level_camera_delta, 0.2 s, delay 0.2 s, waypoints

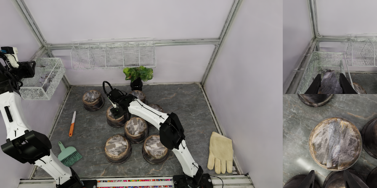R -163 753 501, -34 87 36, 79 6 61, 50. L -575 437 595, -2 19 98, 100 -2 2, 32. Camera 893, -2 76 65, 100 2 0

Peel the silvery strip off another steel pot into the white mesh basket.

R503514510501516491501 L486555510482500499468
